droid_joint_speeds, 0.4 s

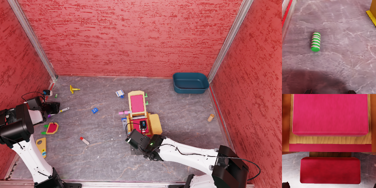R joints 60 80 49 -39 22 46, 202 -86 82, 49 8 -87, 17 -99 1, 87. L joints 27 120 60 22 20 13, 479 480 13, 81 3 -58, 5 -100 2, 36. Camera -117 -55 872, 63 -1 -78, 1 -100 2

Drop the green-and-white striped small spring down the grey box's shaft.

[0.00, 0.00, 0.00, 0.00, 0.00, 0.00, 0.00, -0.03, 0.10, 0.08, 0.03, -0.03, -0.03, 0.60]
